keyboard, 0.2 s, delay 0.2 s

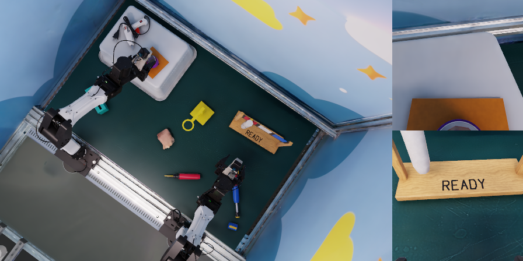R 173 1360 -42, 52 50 69, 81 -3 -59, 79. L -195 1292 395, 61 53 60, 70 0 -71, 36. Camera 1471, 0 100 7, 100 0 0

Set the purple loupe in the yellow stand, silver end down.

R> a25 r26 w21 i7 q1 j7 x1 L> d12 r16 s18 k8 q1 l8 x36
